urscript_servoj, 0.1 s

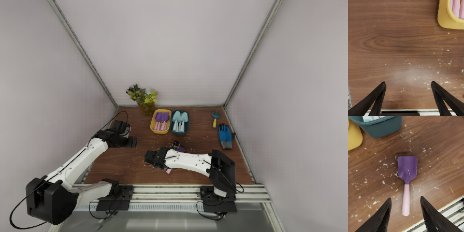R joints 71 103 77 -68 29 99, 178 -40 103, 42 -22 -88, -46 -89 0, 61. L joints -12 72 55 -54 -4 -11, 267 262 131, 32 0 -95, 0 -100 0, 90. Camera -49 -60 800, 64 2 -77, 1 -100 -2
servoj([1.2338, 1.7905, 1.3385, -1.1869, 0.5009, 1.7302]) # right
rq_move(84) # right
servoj([-0.2153, 1.2608, 0.9606, -0.9429, -0.0681, -0.1973]) # left
rq_move(4) # left

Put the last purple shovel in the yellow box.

servoj([1.2356, 1.8515, 1.3103, -1.1476, 0.4856, 1.8030]) # right
rq_move(82) # right
rq_move(1) # left
